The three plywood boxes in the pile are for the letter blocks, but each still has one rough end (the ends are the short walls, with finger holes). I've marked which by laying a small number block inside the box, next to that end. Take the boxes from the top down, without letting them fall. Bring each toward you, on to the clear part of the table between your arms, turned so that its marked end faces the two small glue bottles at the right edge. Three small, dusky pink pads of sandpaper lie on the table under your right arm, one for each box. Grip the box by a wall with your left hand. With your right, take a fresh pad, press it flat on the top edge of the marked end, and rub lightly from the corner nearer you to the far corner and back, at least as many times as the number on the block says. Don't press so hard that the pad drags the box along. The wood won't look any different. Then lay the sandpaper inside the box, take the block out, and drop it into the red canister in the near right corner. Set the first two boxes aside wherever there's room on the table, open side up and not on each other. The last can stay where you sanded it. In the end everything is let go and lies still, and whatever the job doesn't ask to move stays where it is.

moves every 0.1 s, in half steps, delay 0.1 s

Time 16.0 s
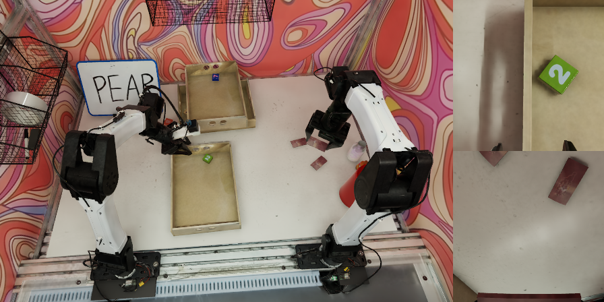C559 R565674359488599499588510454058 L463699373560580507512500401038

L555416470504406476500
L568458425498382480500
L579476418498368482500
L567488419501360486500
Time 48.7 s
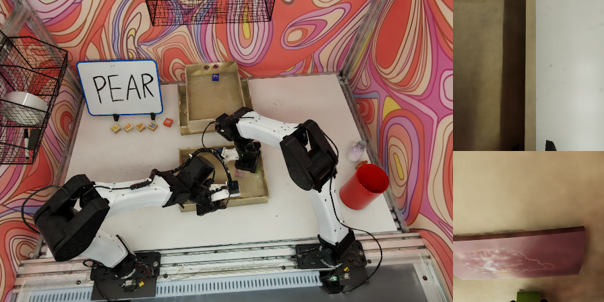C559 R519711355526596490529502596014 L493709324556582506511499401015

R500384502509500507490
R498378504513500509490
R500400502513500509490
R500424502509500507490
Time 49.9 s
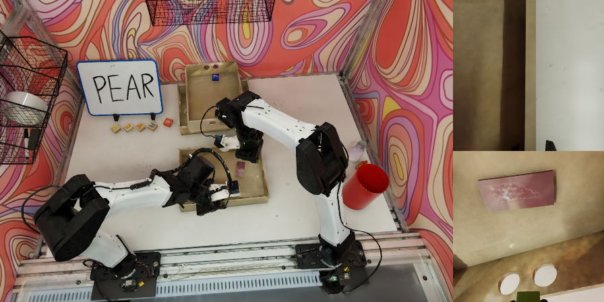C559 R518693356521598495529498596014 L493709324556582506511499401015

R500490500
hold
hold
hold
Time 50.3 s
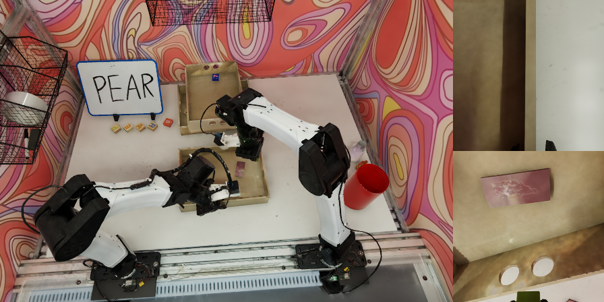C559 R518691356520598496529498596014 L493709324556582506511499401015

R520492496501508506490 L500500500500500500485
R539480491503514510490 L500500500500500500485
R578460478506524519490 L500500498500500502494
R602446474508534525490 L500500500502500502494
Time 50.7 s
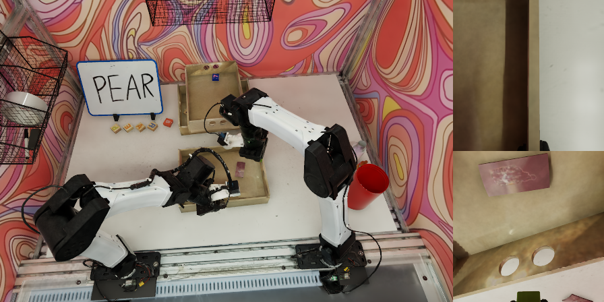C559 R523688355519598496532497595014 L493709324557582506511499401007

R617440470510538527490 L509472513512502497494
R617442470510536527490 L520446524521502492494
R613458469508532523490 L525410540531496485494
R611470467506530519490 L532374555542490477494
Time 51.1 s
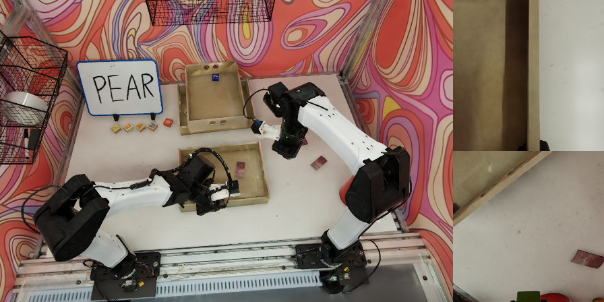C559 R544676350506600502553495585014 L493708324556583506511500401007

R611484465503526514490 L503372556540472477494
R611492465499524510490 L474388552532454481494
R613504467497522508490 L429426532519436488494
R613512469496520506490 L394464515508424495494
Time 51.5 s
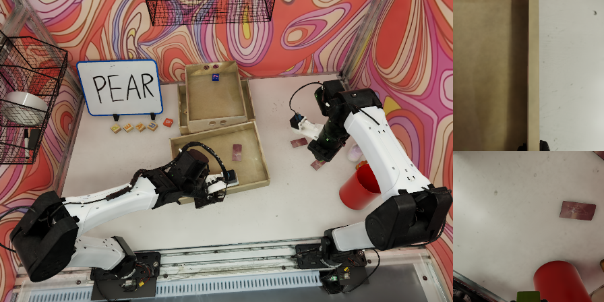C559 R566670345501600507570494571014 L492694329561576524523512403007

R613520471494518503490 L373490501500418498494
R611522473494518503490 L367496501500416500494
R606522475496518504490 L370490515504420498494
R602520476496518504490 L369488529508422499494
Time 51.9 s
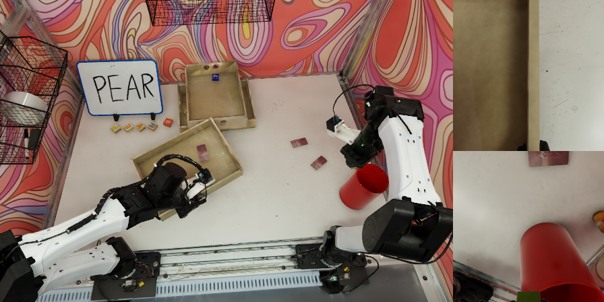C559 R587671339503600505582495557014 L474693325550577541554509416007

R582518483498514504490 L363486555510424499494
R567518492498510504490 L357484572512426501494
R542518504498504506490 L351482582516428501494
R525516510500500504490 L350478584518432504494
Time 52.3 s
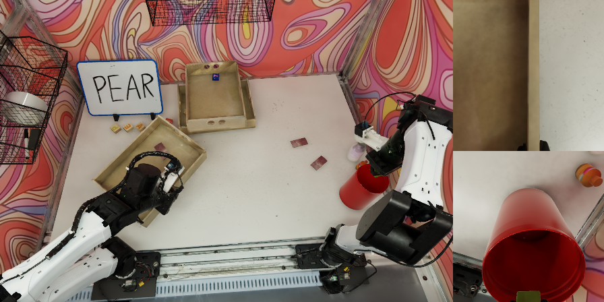C559 R601672333503600502589496546014 L453692332531577556582508444007

R513512517 L351478582520438504494
R508508519 L354476586520442506494
R505508516 L362480591520448506494
R505508516 L368482595520452506494
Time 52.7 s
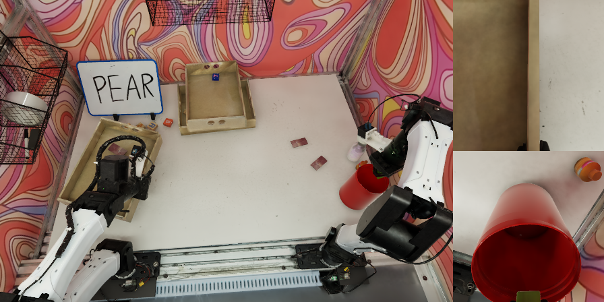C559 R603673333503600501589497546014 L428694342505578563598509480007

R505508516 L386482593520460504494
R505508516 L398476590524466502494
R505508514 L432480575524478500494
R503506512 L455496556518486498494
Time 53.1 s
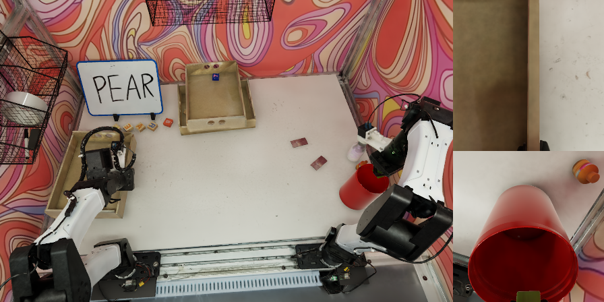C559 R603673334502600502589497546014 L411703349493582556600506503007

R501502508 L481510533512494495494
L495522518509496493494
L498518506506496497507
L496516502504496498500
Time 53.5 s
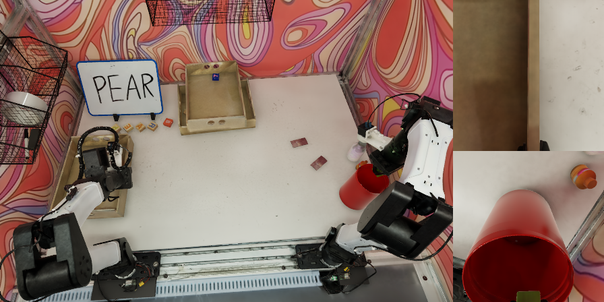C559 R603674335502600503588497547014 L409708351496584555600501507007

L496506498
L497500494500498500500
L497488492500498500514
L499478490500498500514
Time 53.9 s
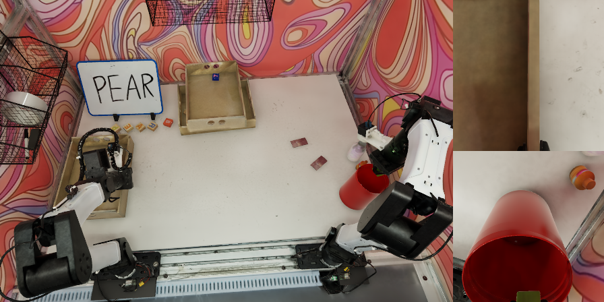C559 R603674335502600503588497547014 L409709351496583555600500507009

L499448492508498501528
L500418498516498501519
L498402506522498502511
L495400508524498502500
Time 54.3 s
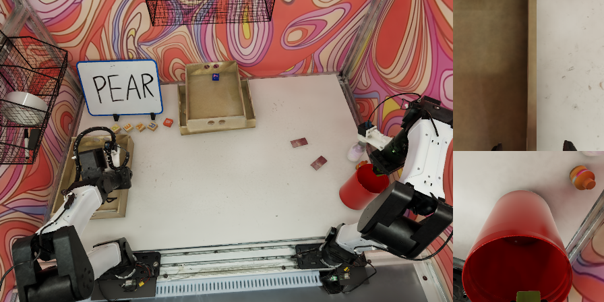C559 R603674335502600503588497547014 L409702350496581559600500507039

L496432504516498501500
L496456502510498501500
L498478500
L496484500
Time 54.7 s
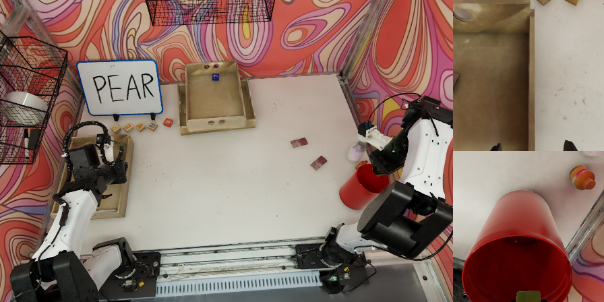C559 R603674335502600503588497547014 L408692351495575566600500507039

L496482502506496502500
L496482504506496502500
L496482504506496502500
L494482503506496502500
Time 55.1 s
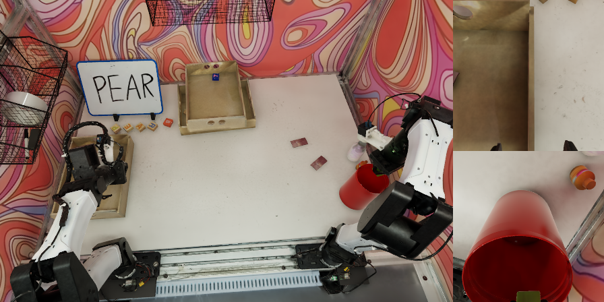C559 R603674335501600503588497547014 L409692351495575565600500507039

L494484503
L496488504
L496494502
hold
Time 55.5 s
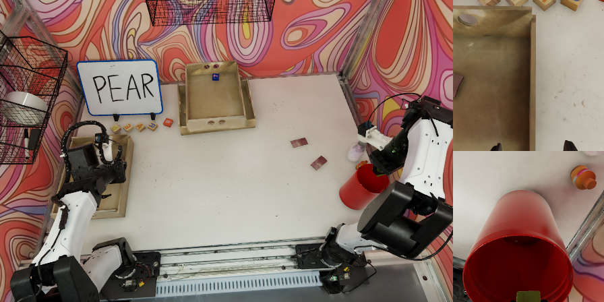C559 R603674335501600503588497547014 L408690351494574567600500508039

hold
hold
hold
hold
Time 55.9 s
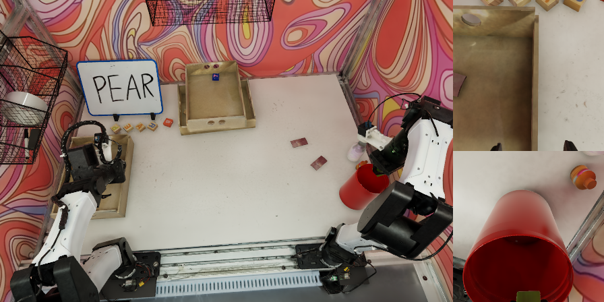C559 R603674335501600503588498547014 L408690351493574567600501509039

R500500500500502500517 L510492521502494500500
R500500500500502500517 L519486540502488500500
R500500500500502500540 L550476574504488500500
R500500500500504500530 L568474596504488500500
R489500515500510500518 L583470609506488501500
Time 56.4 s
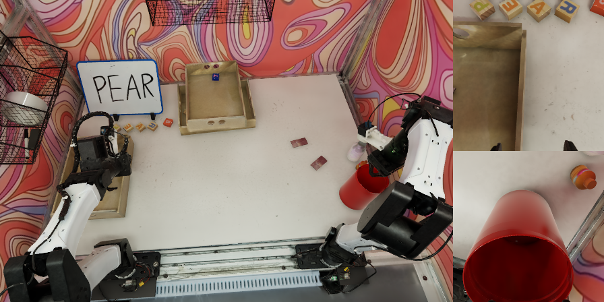C559 R603674335501600503589498546049 L414687358493574567600501510039

R475500532500514502500 L583470611506486501500
R455502560500516502500 L581472611506486501500
R437502581500518502500 L581474609504488500500
R428502590502518502500 L581478605502488502500
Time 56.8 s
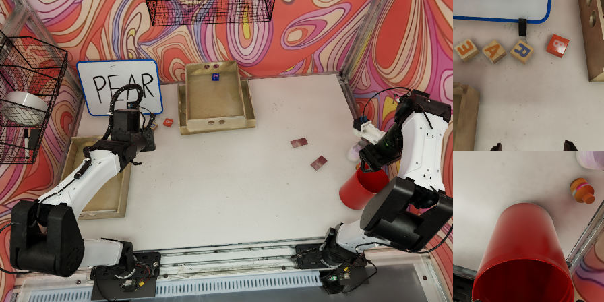C559 R599673341501600502590498543059 L430682376493573568600501510039

R428500592502520502500 L582484601498490502500
R430502594502520502500 L584490597496492504500
R430502598504520502500 L584496593494492503500
R426514598502518502500 L573508588494494505500
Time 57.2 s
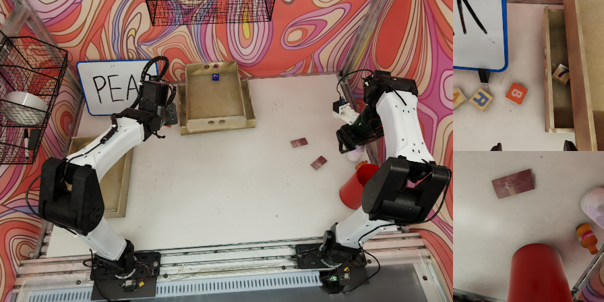C559 R587674357500600502592499539059 L446675396493570571599499511039

R424524598502518502500 L561518585492496505500
R421540600500516502515 L534538569492496505500
R421554602500516502515 L515550559490498505500
R428560594500514502520 L501554534490498505500
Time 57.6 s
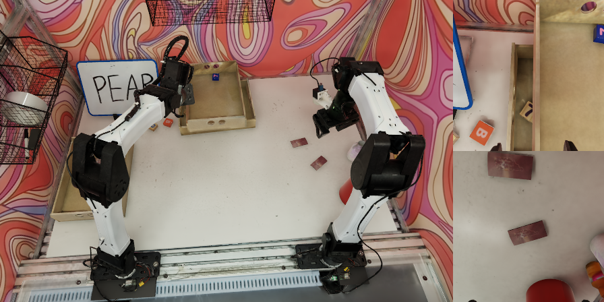C559 R574678373500600501594500535069 L457672412493569572599498512039

R434560587500512502513 L496548524490498505500
R452544564500508502507 L495538510492500503500
R466530547 L494532505494500503500
R482516525 L494530501494500503500
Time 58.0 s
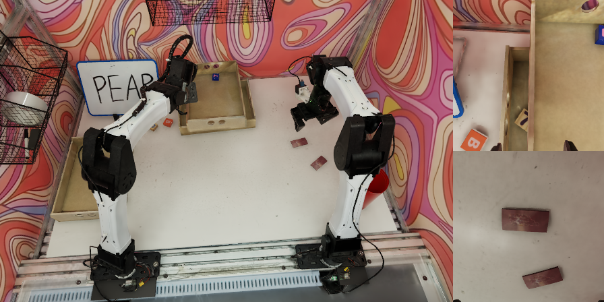C559 R565687385500600498595501532086 L458675415492570571599499512039

R491506513 L494530501494500503500
R493504509 L494530501494500503500
R493504509 L494530501494500503500
R493506507 L494528501494500503500
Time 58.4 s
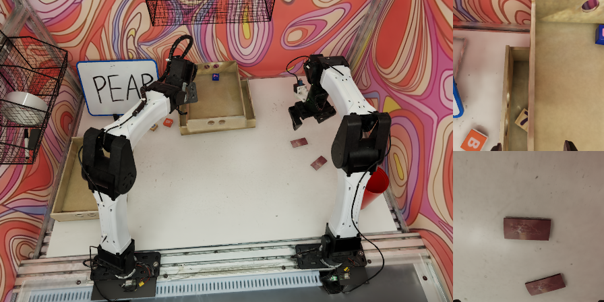C559 R564688387500600499595500530086 L458676415492570571599499512039

R494508505 L494524501494500503500
R494508505 L496514500
R496506504 L498504498
R496504502
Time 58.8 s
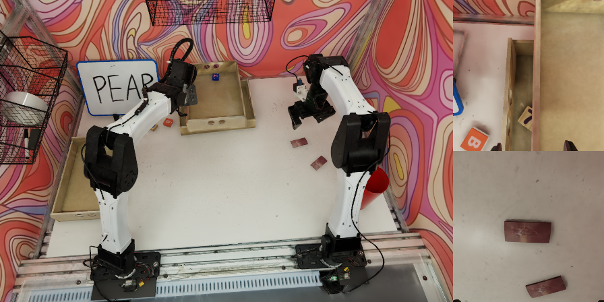C559 R563688387500600499595501530086 L457680416491572568599501513039

L502496500
L502496500
L502496500
L502496500
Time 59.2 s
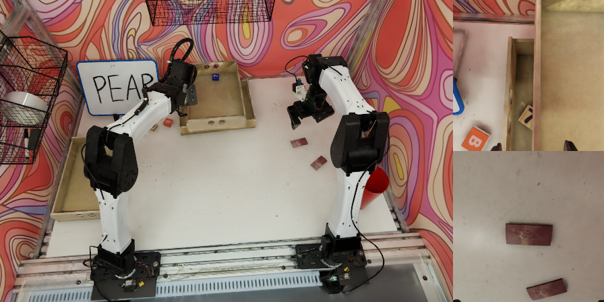C559 R563688388499600500595501530086 L457680415491573568599501513039

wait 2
R502518498494502498500 L502514502492502499500
R502536496488504495500 L502532504480504498500
R502568496481506492500 L502550524472506498500
R502592496473506490500 L497566536466506497500
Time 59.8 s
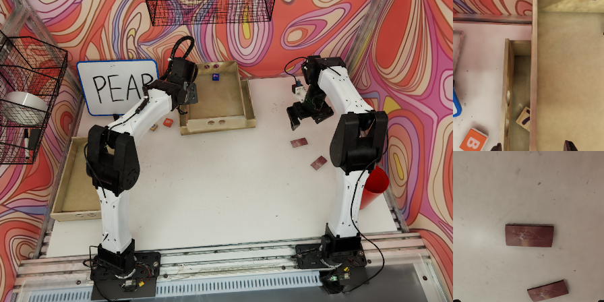C559 R563691388500600497596501529086 L458680417492574566599501512039

R504596498475506490500 L495568538474504498500
R504588502479506490500 L494566530480504498500
R505564506489504491500 L497558516488504499500
R507546511497502492500 L503548516494502498500
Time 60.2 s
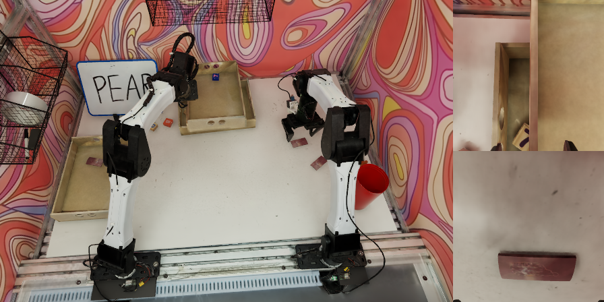C559 R562708386502598481597503526086 L457688425493580559599501510039

R507534509501500494500 L501544510
R510530505 L501540512
R510526497 L499530510500500498489
R511522491495498494500 L498524506500500500489
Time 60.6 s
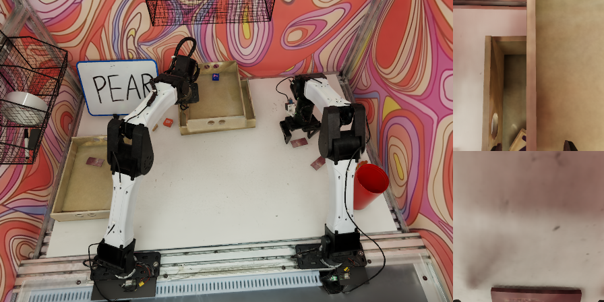C559 R561713388502598481597503525086 L458693427494582557600501510037

R511514491495498494491 L496524502498500500484
R511508493497498494491 L496524500496500500490
R509508493496498496489 L496524500496500500483
R509508493496500496494 L496524500496500500488
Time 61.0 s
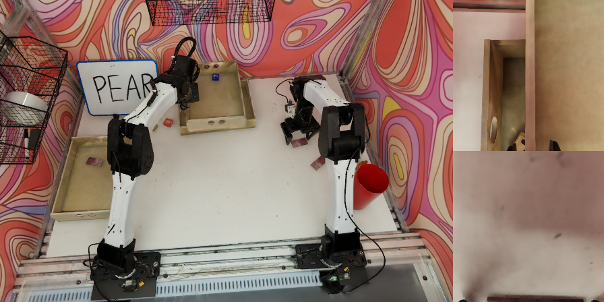C559 R562714388503598481597502525076 L458694427494581558600501510016

R509508491496500496492 L500518502498500498487
R509506491494500496495 L504510504500500496494
R507506491494500498460 L514466519515500485495
R503506488494500498460 L523422536528498474495
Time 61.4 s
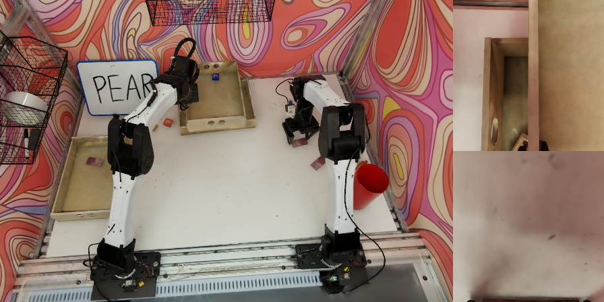C559 R563714388504598482597501526063 L457695427494582557600501510006

R503498484492500499460 L527380538537498467495
R502490480490500499460 L529338539543498463495
R502458476488502499460 L524324520539498469495
R500428476488502501490 L518312502532498477495
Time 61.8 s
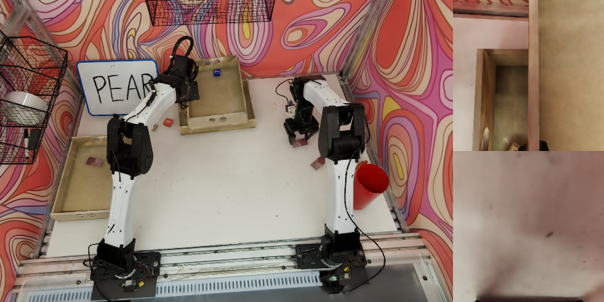C559 R563714387505598480597500526058 L459693430499580561599494509006

R497400490498514504490 L518306475530500480495
R496386500507526507490 L522312452528502482495
R501386494515546509490 L532338434525520484495
R501380490521564514490 L536370427523536488495
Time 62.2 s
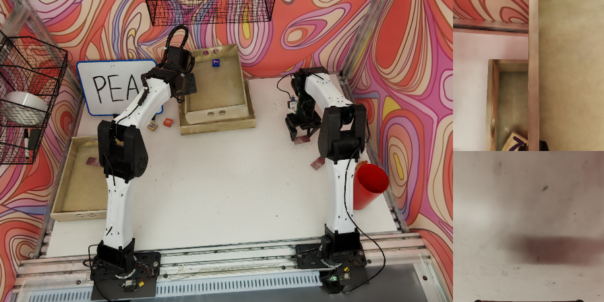C559 R562706386504597476598501520058 L458679426502577564599491509006

R507370489529576514490 L550408436521558494495
R511370485531582515490 L556430451520574496495
R510378481531580513490 L560440457522582496495
R507388485531576511490 L560442455523584494495
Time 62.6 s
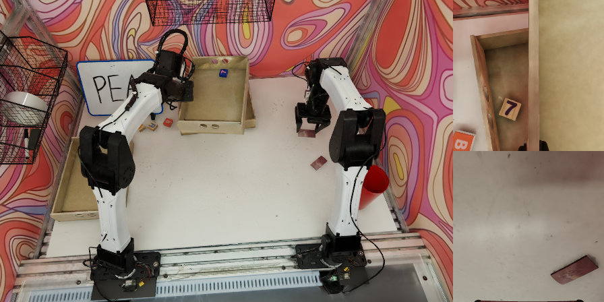C559 R565691383494599486599504487058 L462677414516579559598491484006

R503406490529562508490 L556436451523584492495
R502418496528550506490 L557430449523584490495
R502438502522532506490 L565432443521584490495
R502454504518518505490 L570440432517584489495
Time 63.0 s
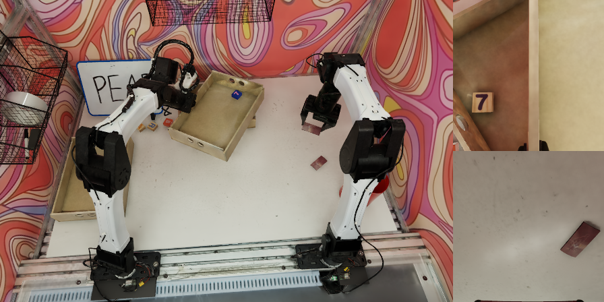C559 R566680380491600498591507460058 L466682407536580548586492449006

R501464506514508505490 L573450418511584489495
R501466506514504505490 L576456408507584489495
R499466506514504505490 L580462402505582486495
R499466508514504503490 L585464397503582486495
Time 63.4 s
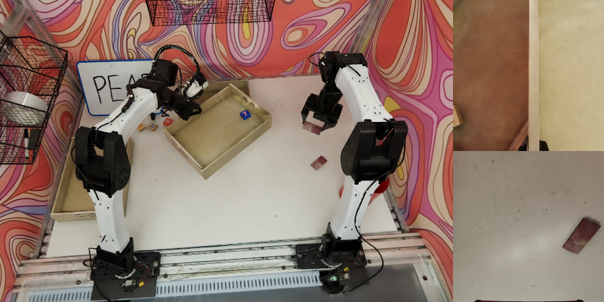C559 R566679379490600499589508456058 L472683398550580533562494422006

R499466506514504503490 L595466396503582484495
R499468506514502503490 L597468396501580484495
R499474506512502503490 L590486411503568484495
R499486506508500501490 L581506422503556486495
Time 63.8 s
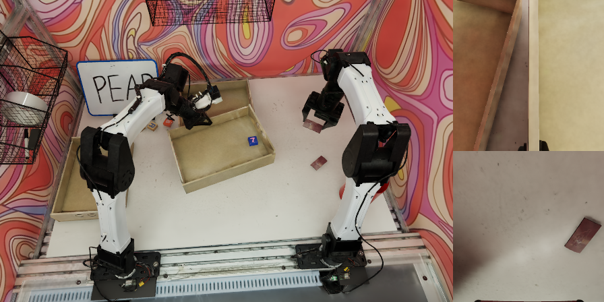C559 R566676380489599503589511455058 L483683386558580515530495405006

R500498504 L559538439503538488495
R500504504 L544568450501524488495
R500504502 L527582460501514492495
R500504502 L520574474502508494495
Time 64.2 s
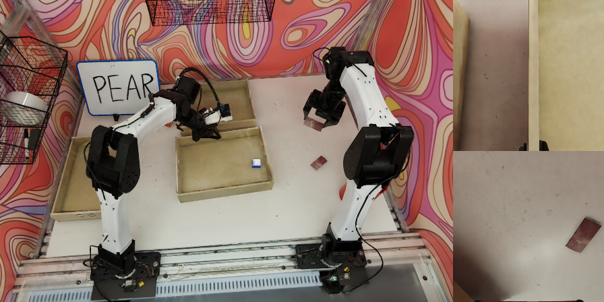C559 R566674380489599505588513455058 L488694378559580505513496401006

R500504502 L517554487506506495495
L515544493508504499495
L511532493506504501507
L511526489
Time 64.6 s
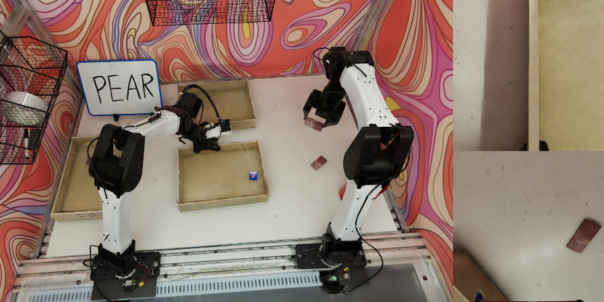C559 R566674380489599505588513455058 L488707376558582505511498401006

L509512485500504500509
L509508483
L512496481496504500514
L512486479494504498512
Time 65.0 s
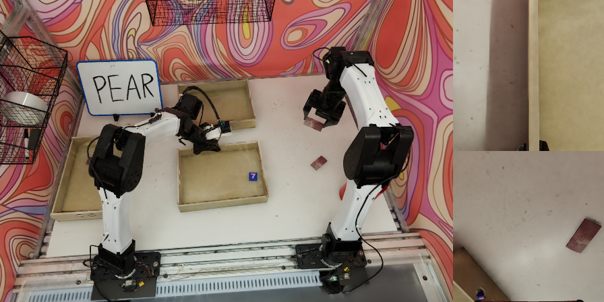C559 R566674380489599505588513455058 L488708376558581506511500401008

L512452479495504490528
L514420479496504482521
L512392475498504476512
L512366473505502470500
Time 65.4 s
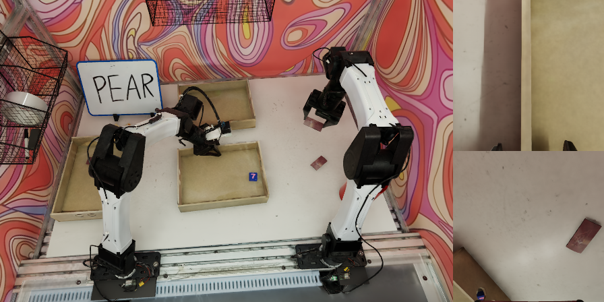C559 R566675380489599505588512455058 L488707374559581504510497401039

L499374440506500472500
L484400400504500478500
L472440355497500486500
L471460343495500490500
